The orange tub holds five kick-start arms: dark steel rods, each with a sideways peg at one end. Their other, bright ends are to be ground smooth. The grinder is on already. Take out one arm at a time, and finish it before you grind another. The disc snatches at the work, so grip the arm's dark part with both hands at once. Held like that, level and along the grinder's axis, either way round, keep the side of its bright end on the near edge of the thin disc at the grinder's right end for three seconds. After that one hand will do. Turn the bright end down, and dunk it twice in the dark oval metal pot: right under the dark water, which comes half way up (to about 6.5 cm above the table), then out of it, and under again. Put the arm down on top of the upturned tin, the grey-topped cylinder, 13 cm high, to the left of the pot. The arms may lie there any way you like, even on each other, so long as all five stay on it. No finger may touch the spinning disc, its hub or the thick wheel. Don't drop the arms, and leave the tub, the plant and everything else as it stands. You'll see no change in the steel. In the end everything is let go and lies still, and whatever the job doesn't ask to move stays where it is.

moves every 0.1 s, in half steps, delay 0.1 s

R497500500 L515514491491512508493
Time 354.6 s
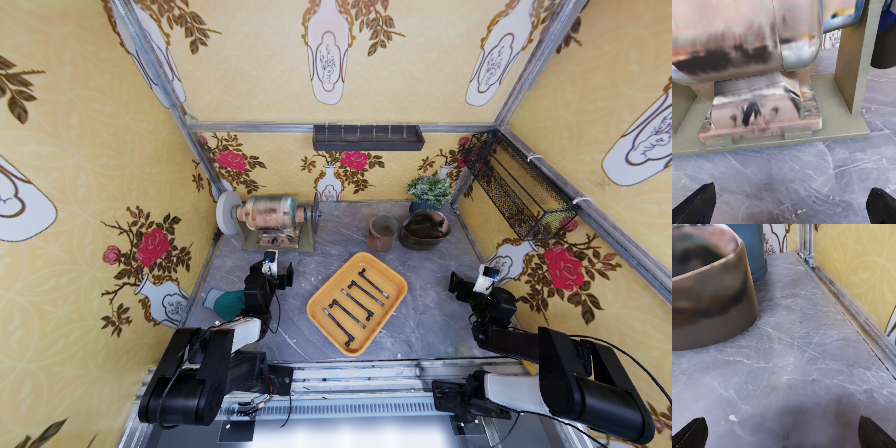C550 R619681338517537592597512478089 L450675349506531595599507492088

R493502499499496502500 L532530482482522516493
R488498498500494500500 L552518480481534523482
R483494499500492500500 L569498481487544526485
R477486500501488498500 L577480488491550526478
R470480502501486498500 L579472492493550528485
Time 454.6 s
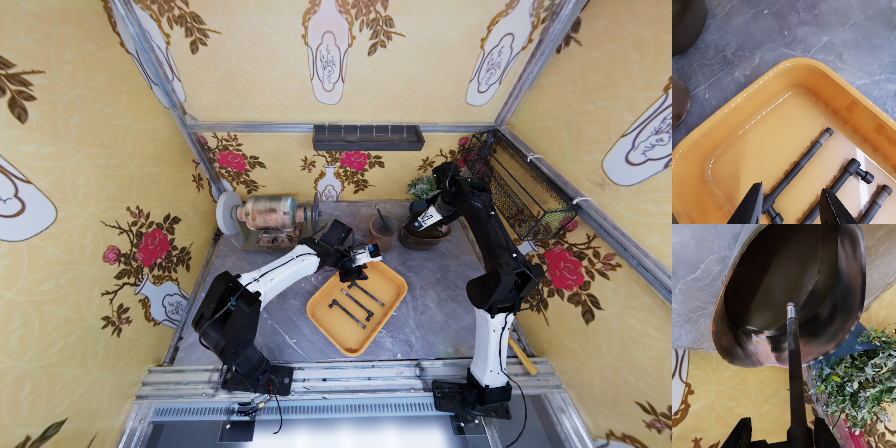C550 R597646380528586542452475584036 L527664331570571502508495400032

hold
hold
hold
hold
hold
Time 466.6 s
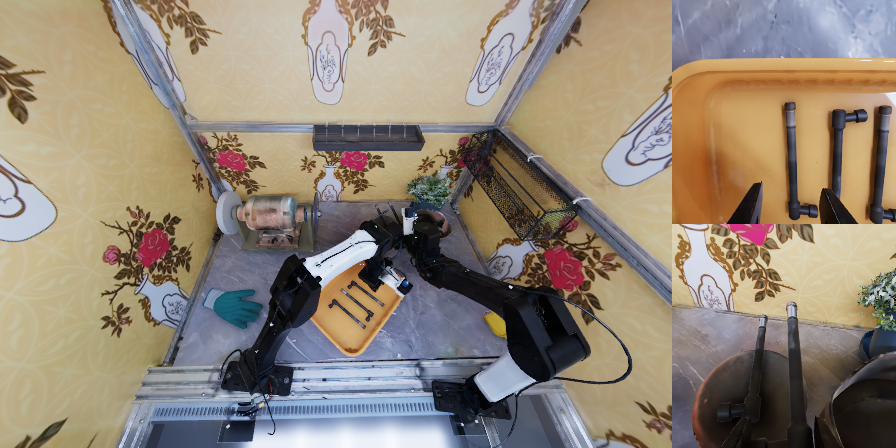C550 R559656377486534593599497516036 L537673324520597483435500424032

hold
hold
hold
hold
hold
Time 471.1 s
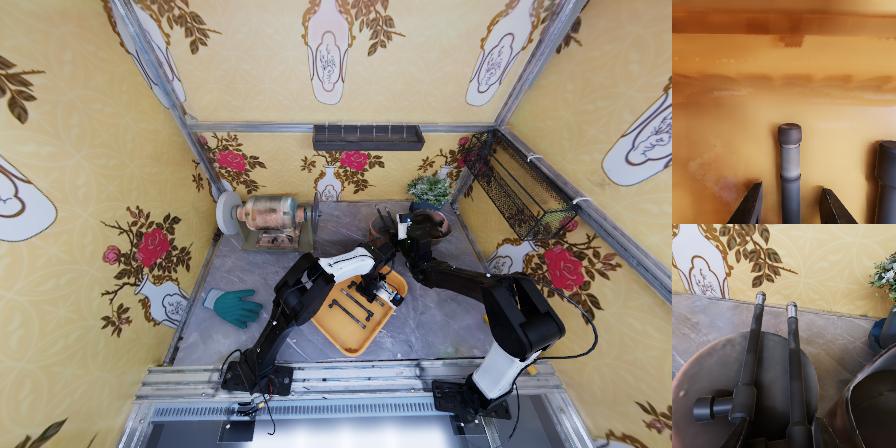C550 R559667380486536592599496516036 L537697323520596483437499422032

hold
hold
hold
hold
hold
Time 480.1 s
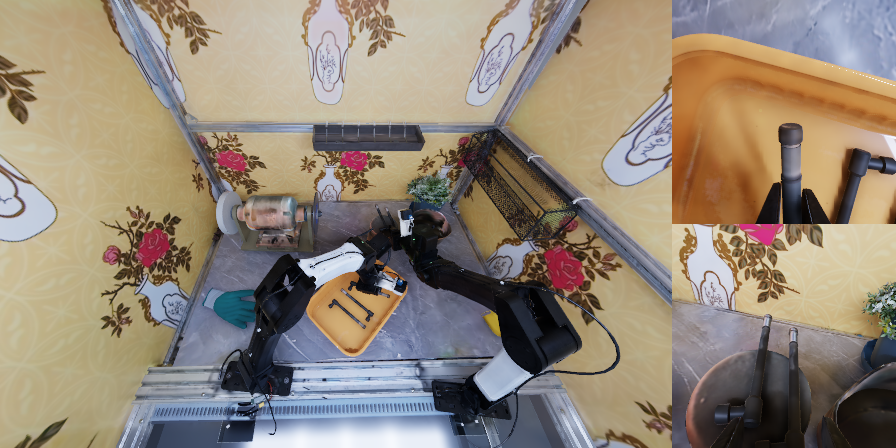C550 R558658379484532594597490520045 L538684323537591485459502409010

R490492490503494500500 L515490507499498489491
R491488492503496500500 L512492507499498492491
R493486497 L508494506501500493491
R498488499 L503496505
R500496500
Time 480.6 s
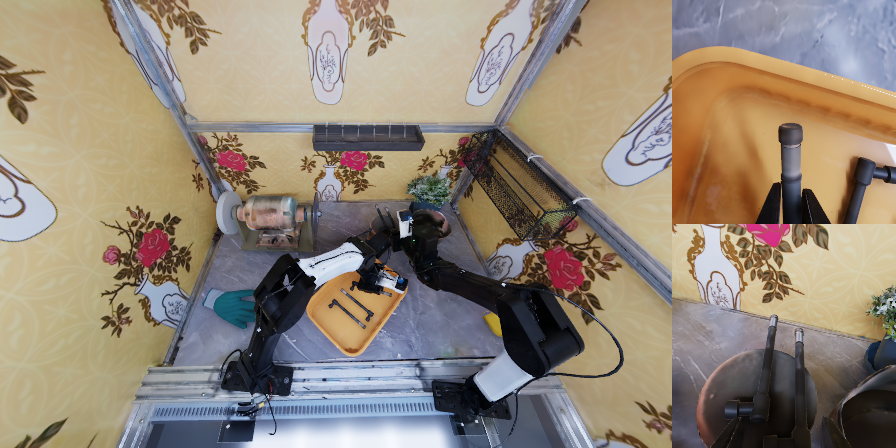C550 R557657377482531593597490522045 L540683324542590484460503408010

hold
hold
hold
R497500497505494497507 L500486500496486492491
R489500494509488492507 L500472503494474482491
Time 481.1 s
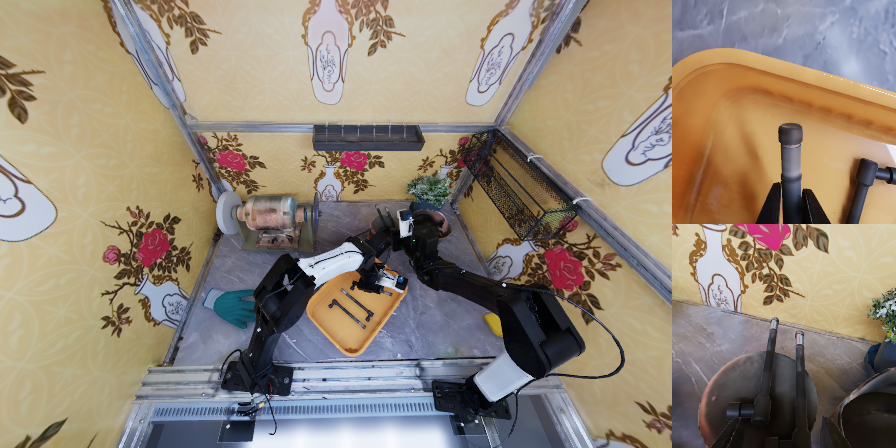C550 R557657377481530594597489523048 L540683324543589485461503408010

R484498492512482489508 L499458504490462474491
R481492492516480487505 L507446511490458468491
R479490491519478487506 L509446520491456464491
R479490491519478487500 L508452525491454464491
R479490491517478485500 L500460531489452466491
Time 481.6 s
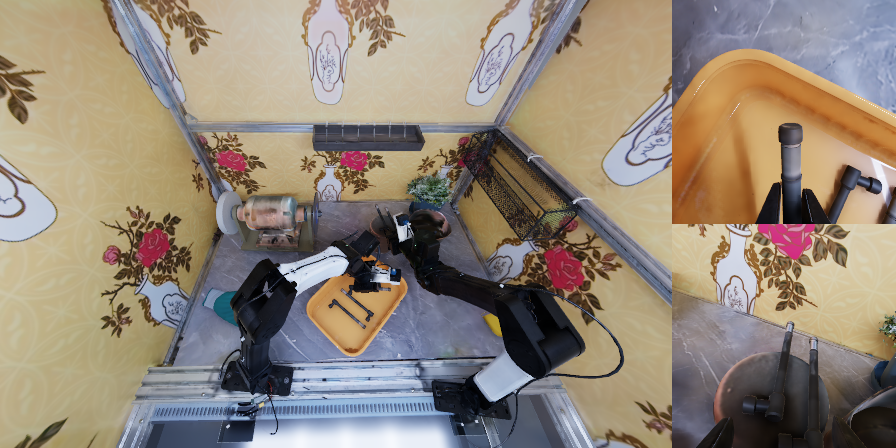C550 R553657375472525593592480533059 L537676324559581492485501401010

R479490494517478485500 L498462537488452464491
R481492492517478485500 L497460542489452463491
R481496492517478485500 L496458543490452461491
R479498491517478485500 L497454542493452461491
R481500492517478485500 L497452542493452461491
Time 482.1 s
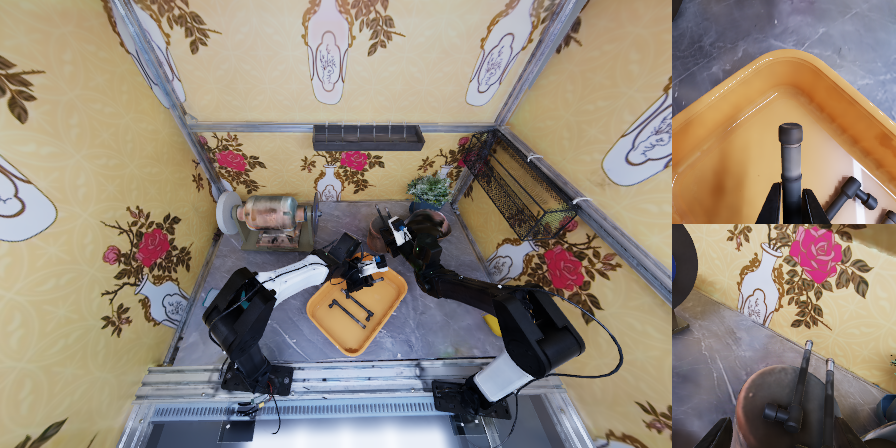C550 R549655372461517590585469543059 L532673328572570505516491402010

R481504492515478484500 L496450543494452459491
R482510493514478486500 L494448549494452459491
R484514495513480484500 L491450549496450461491
R484520495511480483500 L490448551496448461491
R484524495511480483500 L487448554497446462491
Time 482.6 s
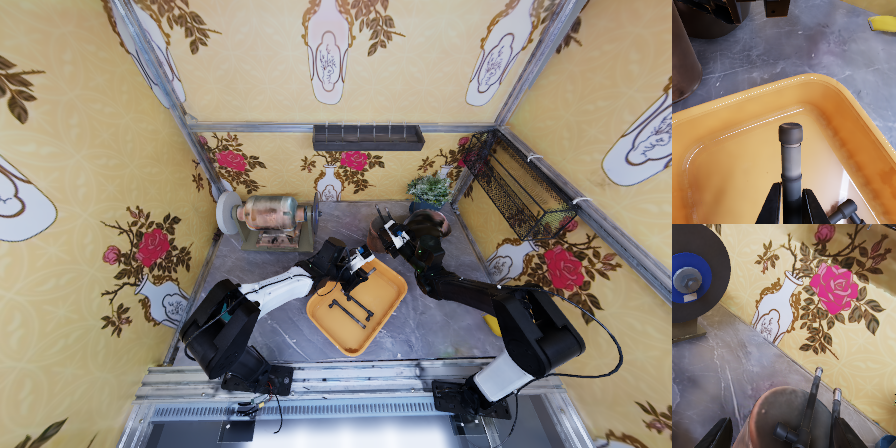C550 R544651370450510586575457549059 L528669332580557521540477411010

R484528495509480482500 L485446557499446460491
R485530493509480482500 L479448560500444462491
R484530495509478482500 L476450561500442462491
R484530495508478484500 L472452560500442462491
R484530495508478484500 L469452560500442462491
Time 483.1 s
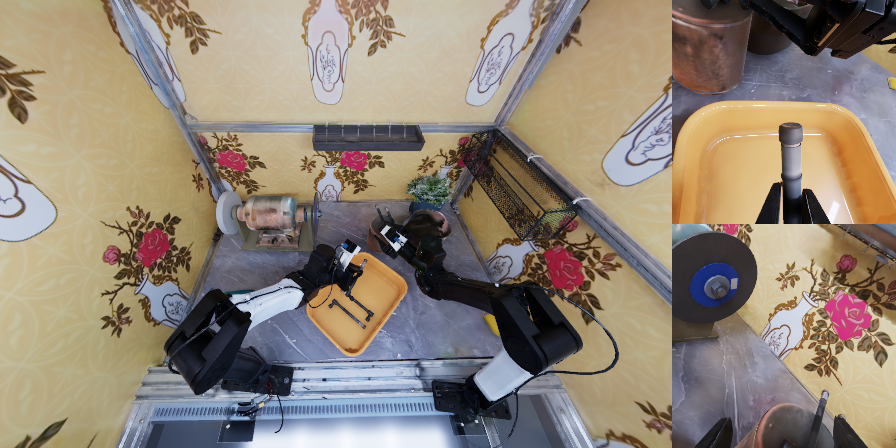C550 R541651368439507579564445553059 L523667336579546541559462428010

R483528496510478485500 L466452560500440459491
R482526500511478483500 L465452559500440459491
R481528505511480483500 L463452558502440460491
R481526508511480483500 L462450557502440460491
R480518512513480484500 L463450555502440460491
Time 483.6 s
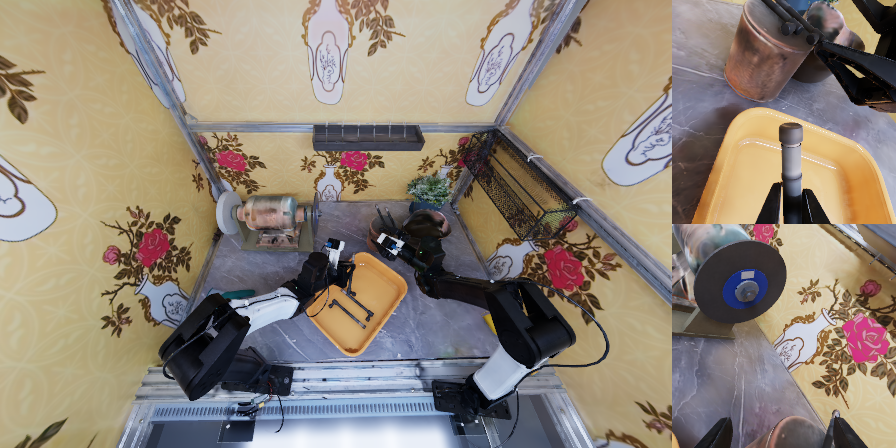C550 R537653366430507571551435556059 L516666342570538560570447452010

R480514512514480486500 L463450552503440458491
R480516512513478484500 L461454548502440460491
R481520510513478484500 L462456544502440460491
R481524510510478485500 L460458543499440460491
R481530510510480485500 L458460543499440460491
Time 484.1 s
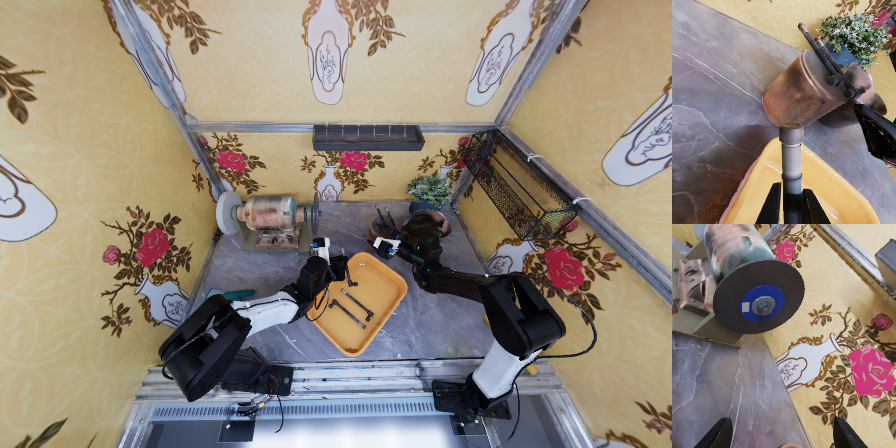C550 R533652366421505562538424554059 L510664348554532578571433479010

R481532510508480484500 L456464542499438460491
R482534509507480482500 L456466539500438462491
R482534509507480482500 L458464538500438462491
R482536509505478484500 L459464541500438462491
R484540510504478483500 L460466543500438462491
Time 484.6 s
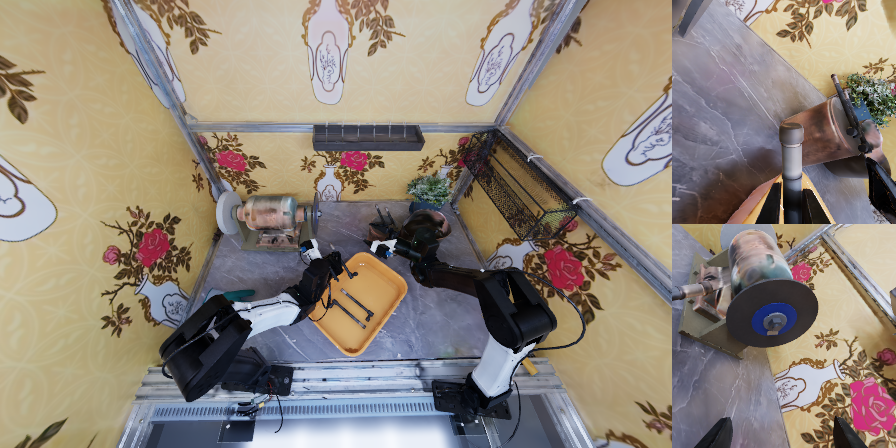C550 R528652366414505551524416548059 L502663352533530589560420505010

R484542510502480481500 L460470543499438463491
R485540509504480483500 L462480541495440465491
R484542507504480483500 L461488538494440467491
R484540510503482484500 L464492538494440469491
R484538513501484486500 L465496536494442469491
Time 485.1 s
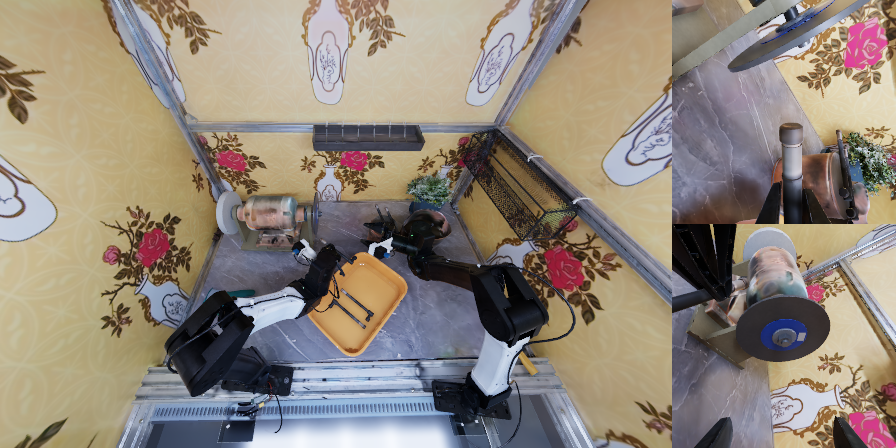C550 R525653366409508541511410541059 L497660358511532594539412525010

R483534515500486487500 L468496536496444471491
R481532513496490489500 L468492536497446472491
R488536511492494491500 L474492528500456482491
R488538508489496494500 L473494524498458483491
R487538507488496496500 L470498522499458486491
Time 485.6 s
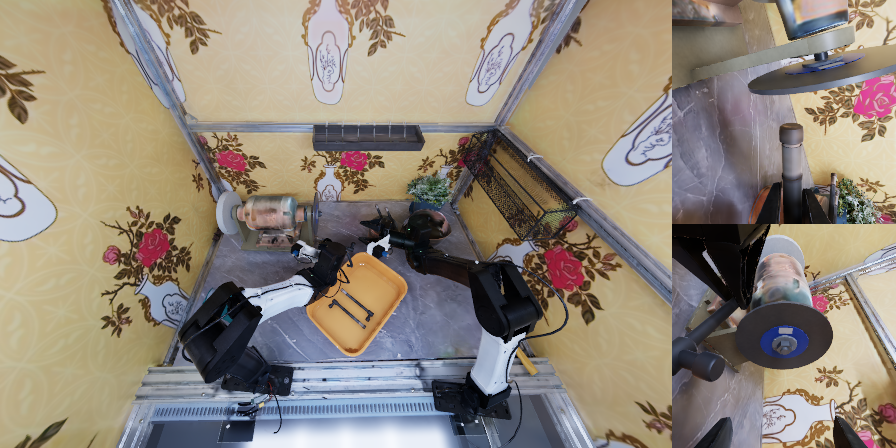C550 R523652368408509537505407536059 L494660363495537593519409537010

R484538507488498496500 L468500523499458486491
R484534507487498497500 L470498522502462488491
R485532509487498497500 L472494521503468493491
R488532511487500497500 L480490522505472494491
R490534510487500497500 L484484526507474495491
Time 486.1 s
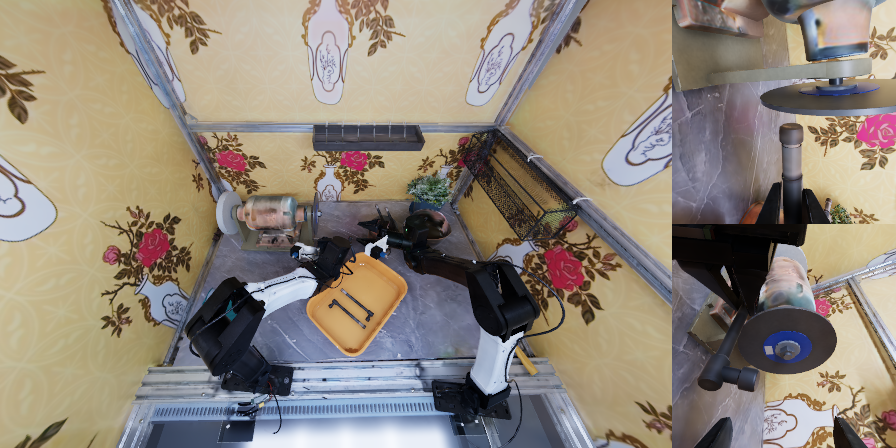C550 R521653368407509536504407536059 L492660365487542590506410543010

R490534510487500497500 L485484524507476498491
R492534509487500497500 L485488519507478501491
R496534512487500497500 L483492515507482503491
R496532512487502497500 L484494513509482505491
R496532512487502497500 L484492513509484505491
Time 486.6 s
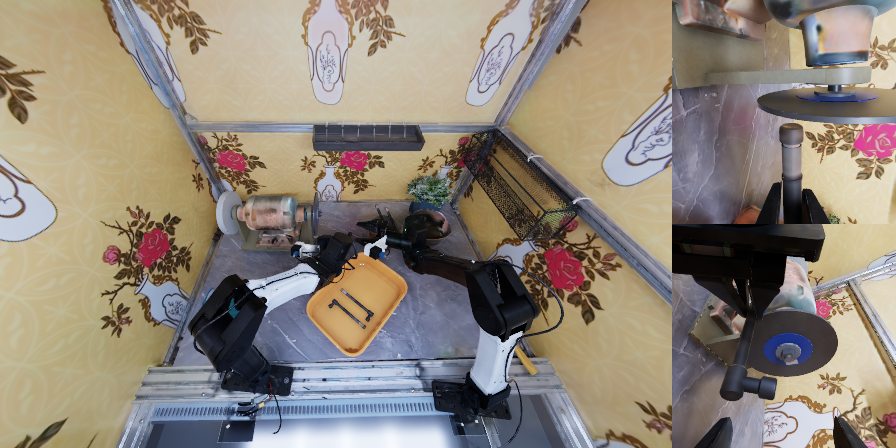C550 R520653368407510535504407537059 L492659366485543589502410543010

R497530507487502497500 L486492514509484505491
R498520506491500498500 L488488511509486502491
R499508504 L490482510510488500491
L492482507508492499491
L496488505506496499491
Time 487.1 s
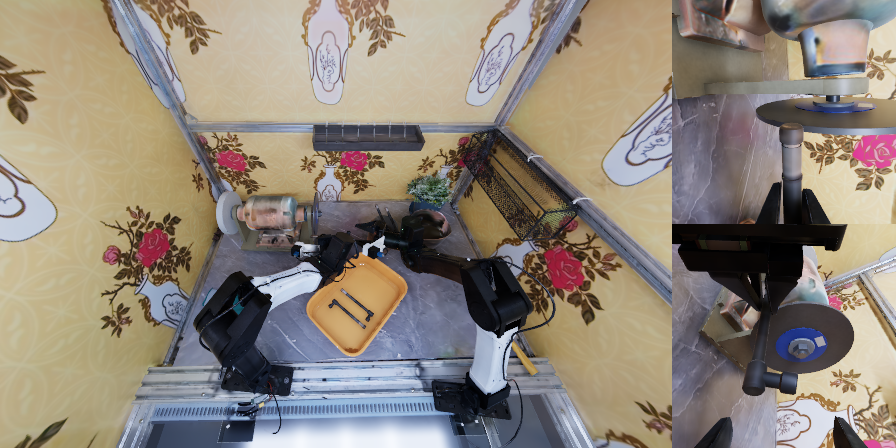C550 R520657369407513535503409541059 L490659367478540589501409541010

L499496502
hold
hold
hold
hold
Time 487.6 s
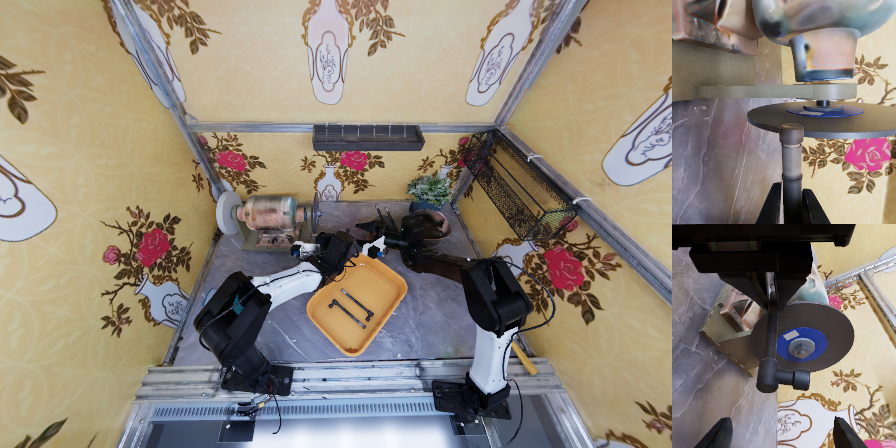C550 R520657369407513535503409542059 L490658368478538590500408539010

hold
hold
hold
hold
hold
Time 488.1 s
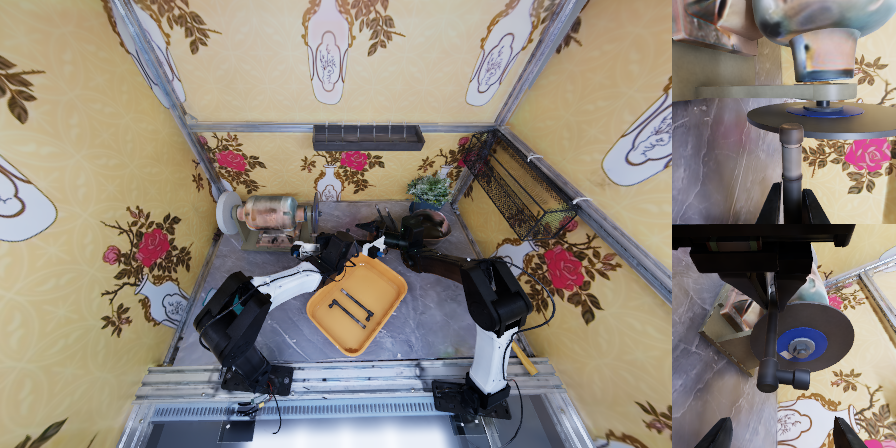C550 R520657369407513535503409542059 L490658368478538590500408539010

hold
hold
hold
hold
hold
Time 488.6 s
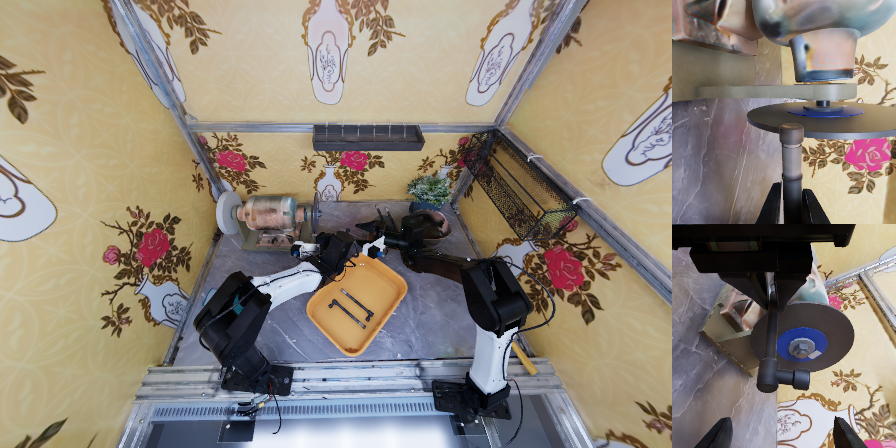C550 R520657369407513535503409542059 L490658368478538590500408539010

hold
hold
hold
hold
hold
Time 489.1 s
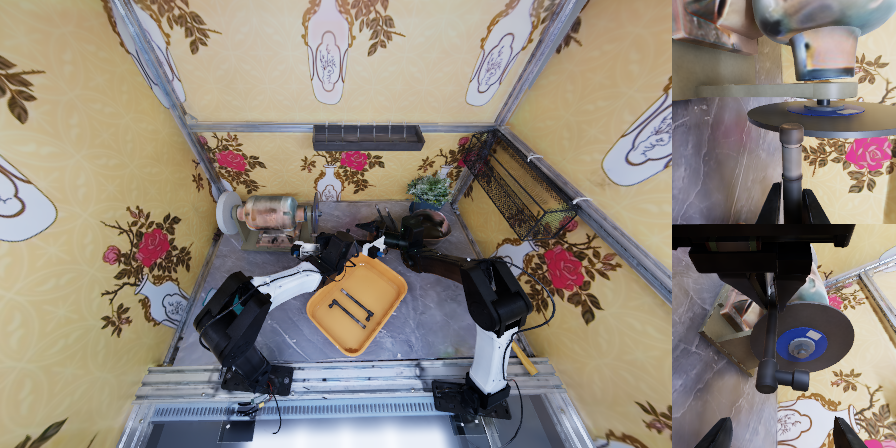C550 R520657369407513535503409542059 L490658368478539590500408540010

hold
hold
hold
hold
hold
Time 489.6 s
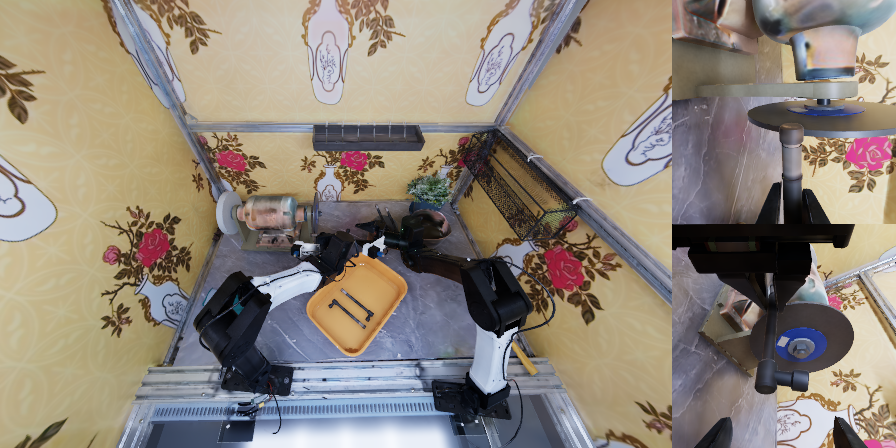C550 R520657369407513535503409541059 L490658368478539590500408540010

hold
hold
hold
hold
hold
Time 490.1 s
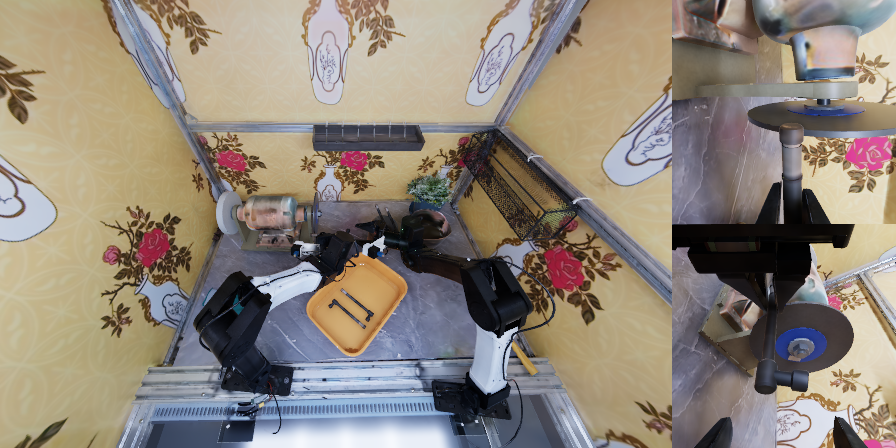C550 R520657369407513535503409541059 L490658368478539590500408540010

hold
hold
hold
hold
hold
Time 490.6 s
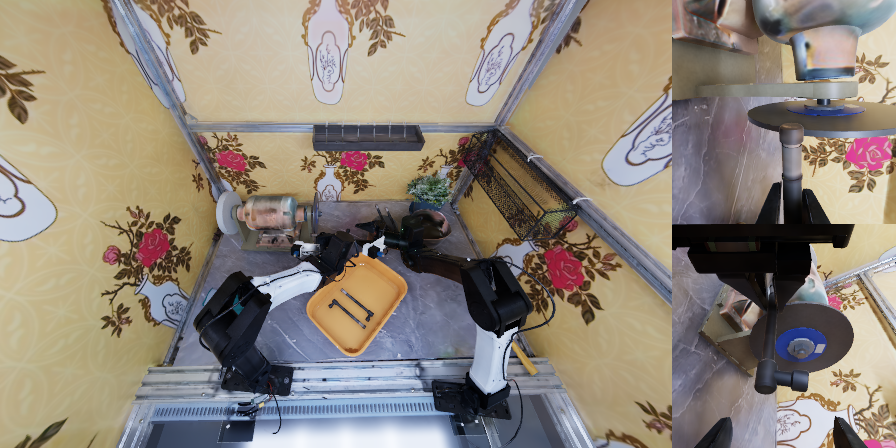C550 R520657369407513535503409541059 L490658368478539590500408540010

hold
R480500502497502500500
R459500506494504501500
R441500503494502501500
R436504497494498501500
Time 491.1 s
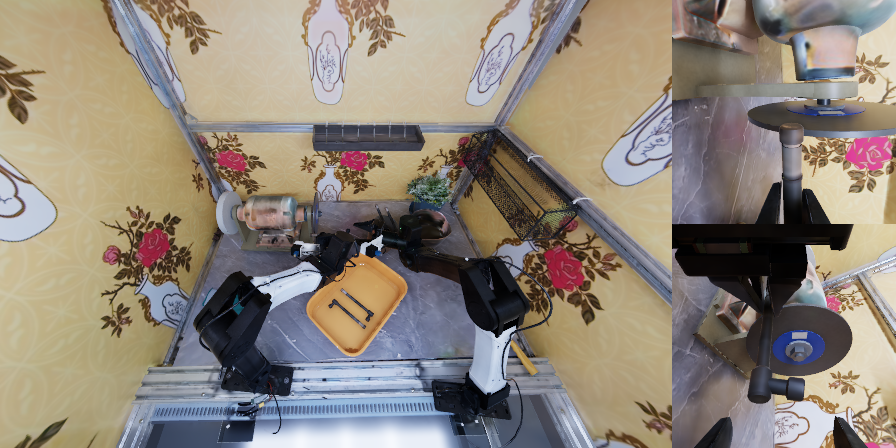C550 R515656370407512535504409540059 L490658368478539590500408540010

R455506495494500501500
R476510498493502499500
R490508500493502499500
R496506502
R497508500
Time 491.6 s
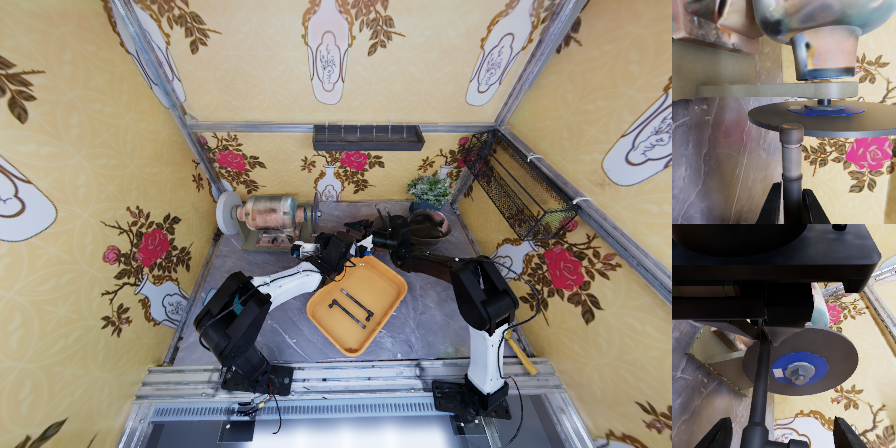C550 R509656369406511534503409541059 L490658368478539590500408540010

R496510499496500499460
R497510497494500498460
R497508497496500499461
R498504499497502500465
R498504499497502500465
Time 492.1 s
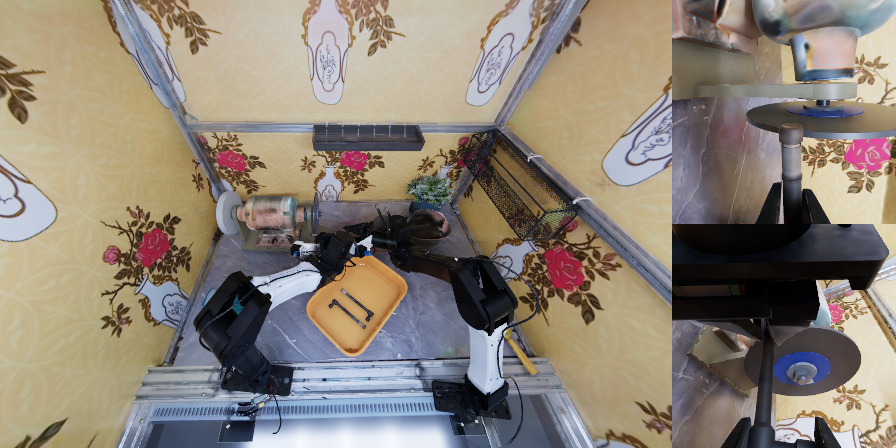C550 R509656369406512533503409542036 L490658368478538590500408539010

R498504499497502500465
R499506507 L502502507
R500506516496500499490 L502504517
R500506516 L503502518
R504504521 L505500522
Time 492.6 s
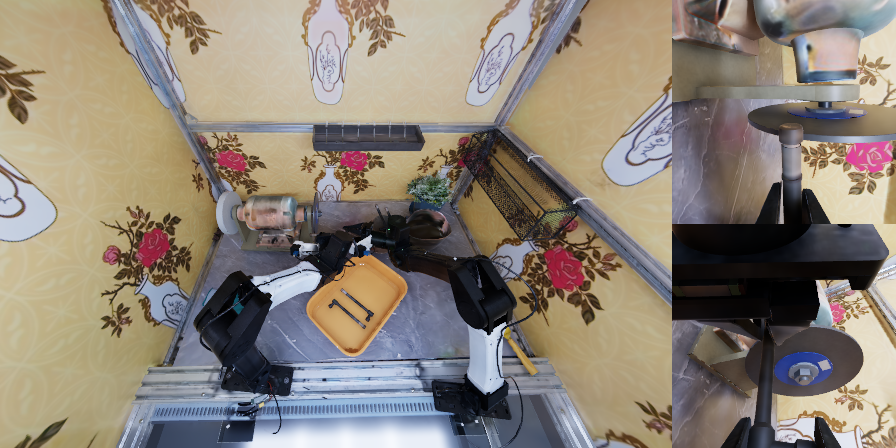C550 R508658370406513533503410543036 L489659369478539589499408540010

R506498521 L508494522
R508496522 L510492526
R508494522 L511492527
R506494518 L512490523
R507492516 L511490522
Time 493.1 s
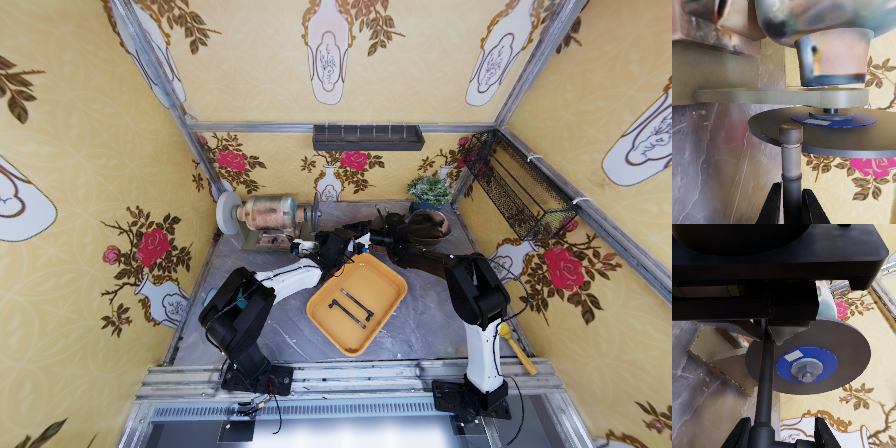C550 R508659373406513533502410544036 L489660372477540589499409541010

R506490515 L510488519
R507490513 L512488517
R507490511 L511488514
R509492508 L511490512
R508492506 L511490512
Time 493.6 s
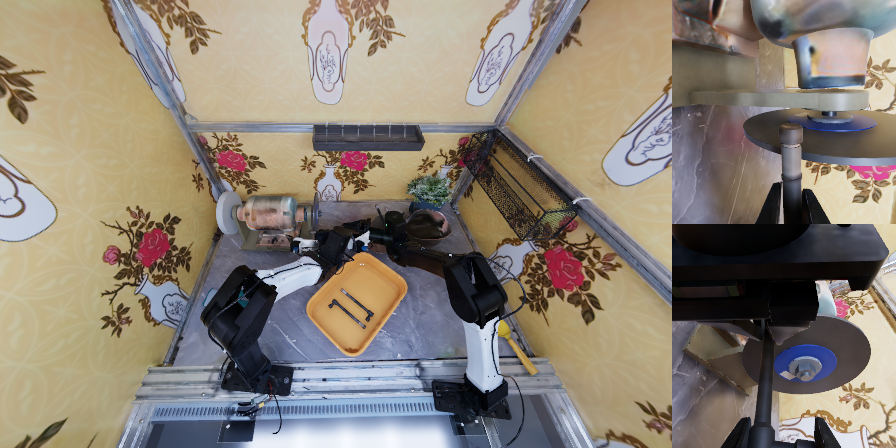C550 R507658374406513532502410544036 L489660373477540589499409541010

R508492506 L511490512
R508494506 L511490509
R505494504 L508492506
R505494504 L508492506
R503494503 L506492505
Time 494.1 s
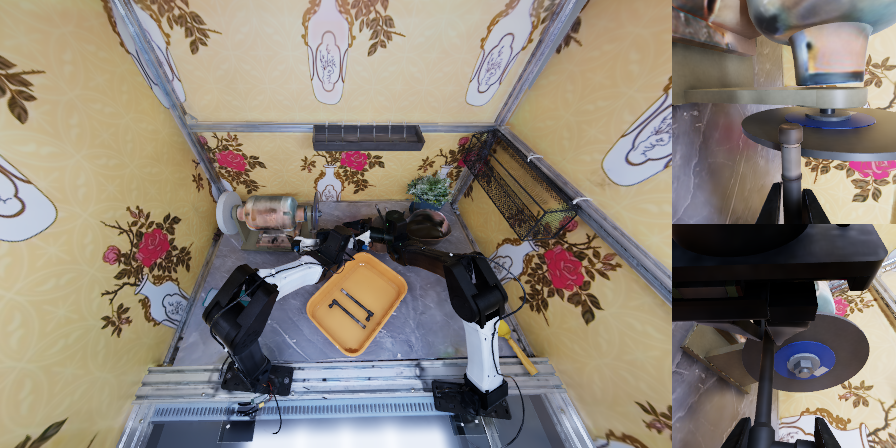C550 R508658374407514533502410544036 L489660374477540589500409541010

R503494503 L505492504
R502496501 L503492503
R502496501 L503492503
R502496501 L503492503
R502496501 L502492504
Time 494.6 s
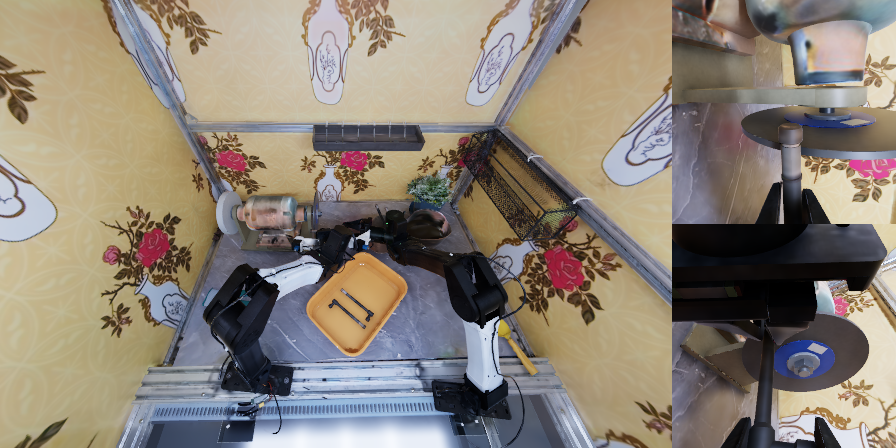C550 R508658375407514533502410544036 L489660374477540589500409541010

R502496501 L502494504
R502496501 L502494504
R500496500 L503494503
L502494501
L502494501
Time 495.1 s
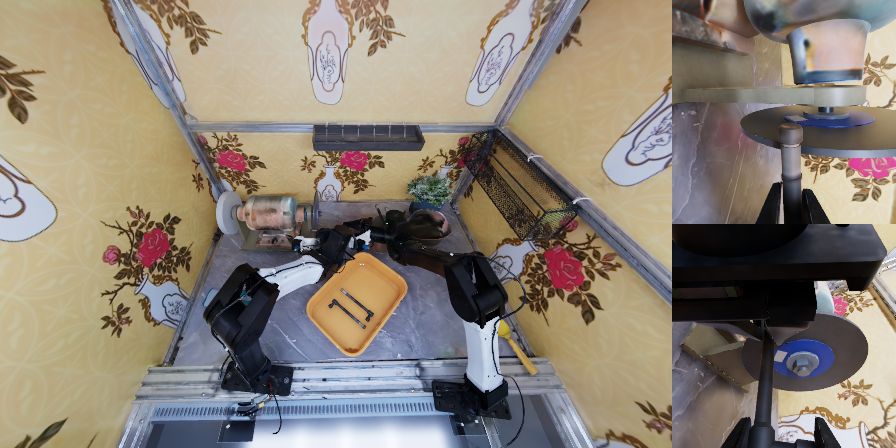C550 R508658375407514533503410544036 L490660374478540589500409541010

L500494503
L500494503
L502494501
L502494501
L502494501
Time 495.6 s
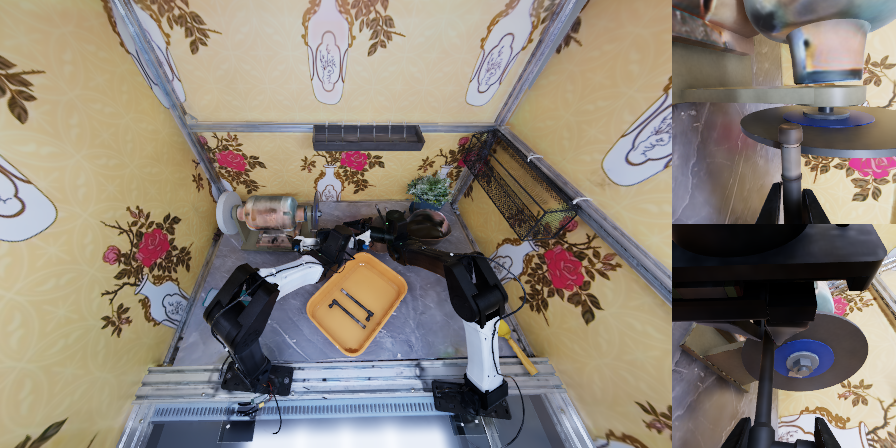C550 R509658375407514533503410544036 L490660374478540589500409541010

L502494501
L502494501
L502494501
L502494501
L502494501
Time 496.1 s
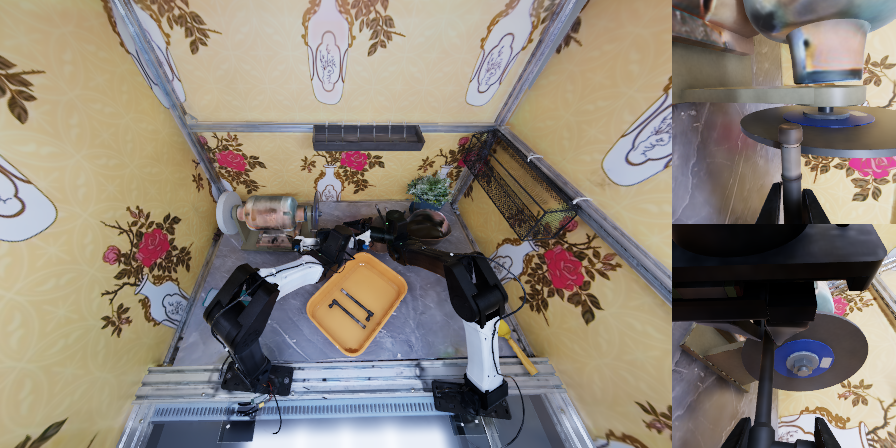C550 R509658375407514533503410544036 L490660374478540589500409541010

L500494503
L500496503
L502496501
L502496501
L502496501
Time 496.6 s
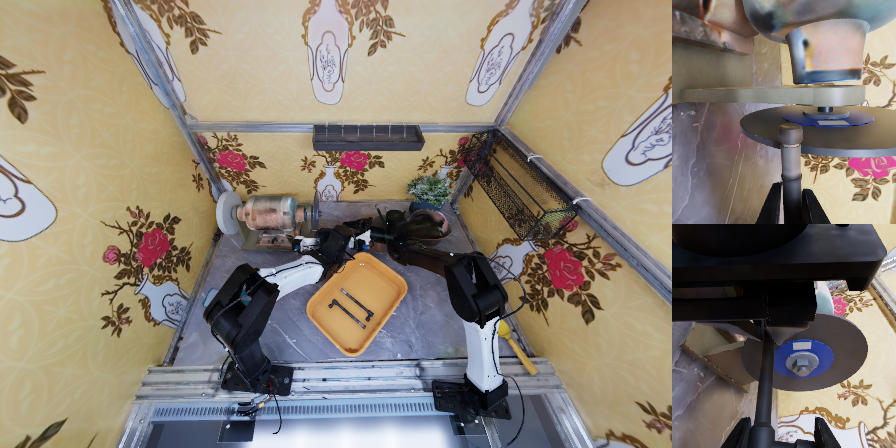C550 R509658375407513533503410544036 L490659374477539589500409541010

L502496501
L502496501
L502496501
L502496501
L503496500
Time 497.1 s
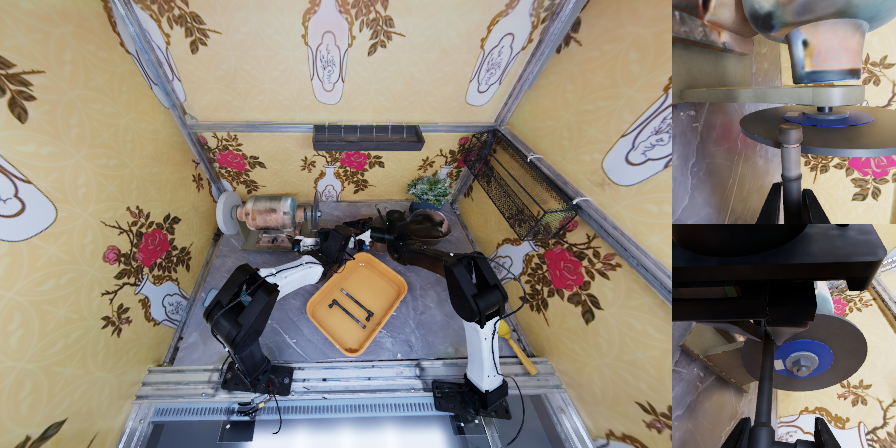C550 R509658375407513533503410544036 L490659374477539589501409540010

L503496500
L502496501
L502496501
L502496501
L502496501
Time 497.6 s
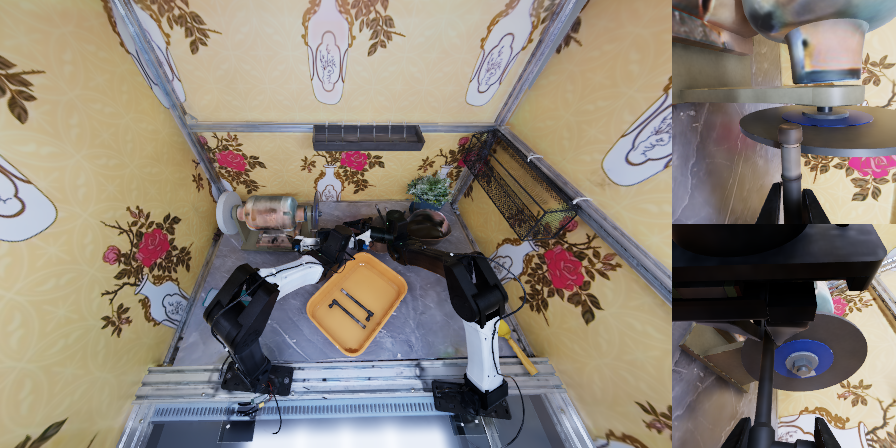C550 R509658375407513533503410544036 L490659374477539589501409540010

L502496501
L502496501
L503496500
L502496501
L502496501
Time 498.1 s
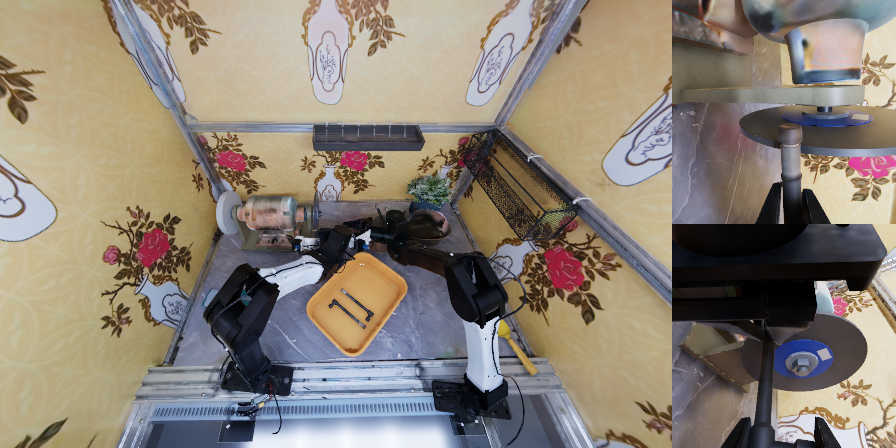C550 R509658375407513533503410544036 L490659374477539589501409540010

L502496501
L503496500
L503496500
L502496501
hold
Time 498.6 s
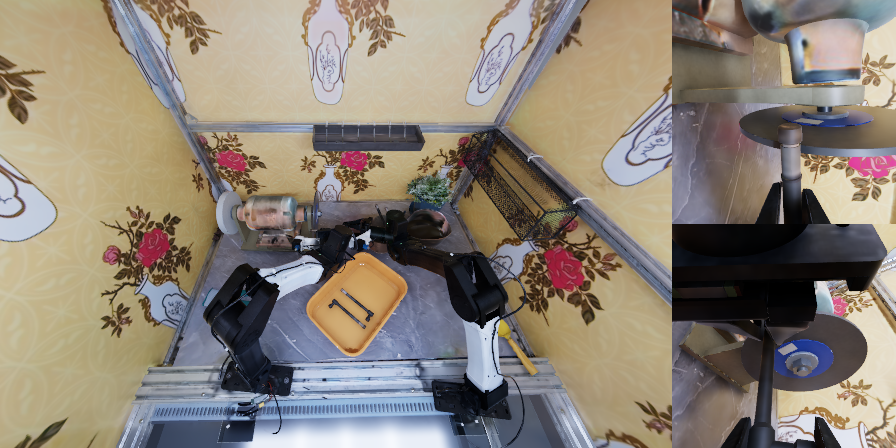C550 R509658375407513533503410544036 L490659374477539589501409540010

L502496501
L502496501
L502496501
L502496501
L503496500
L503496500
L502496501
hold
hold
L503496500
L503496500
L502496501
hold
hold
L503496500
L503496500
L502496501
hold
hold
L503496500
L503496500
L502496501
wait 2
L503496500
L503496500
L502496501
R500498482 L501496483
R499500463 L501496464
R502500466 L496498466501500498523
R501500473 L493498471501498496523
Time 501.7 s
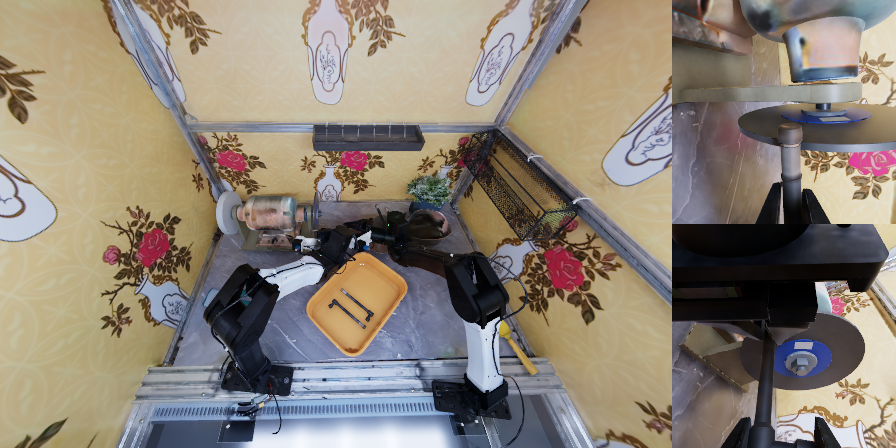C550 R510657373407512534504409542036 L491658373478538590503408539015

R497504482 L488506477498496496518
R499506486 L482522475493494497500
R500508484494500498490 L480526474491494495500
R499508486494500498490 L480528474491492495500
R504512485494498498490 L473524457490492500500
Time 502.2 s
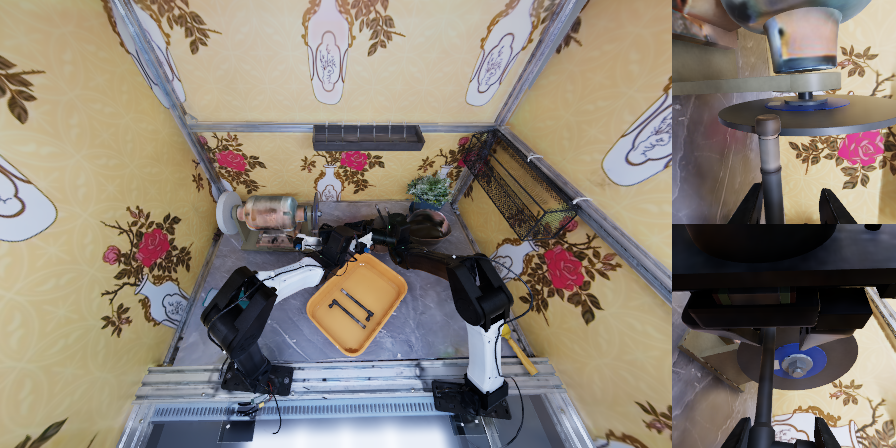C550 R509657372407511535504409541036 L492656373480535591503407537032

R512512489494498498490 L470518445488492506500
R533526491489502491490 L488494436494502508500
R552536493484506485490 L503472436501510508500
R545532495486506486490 L505478453501510506500
R562510494486512476490 L506496461501518514500
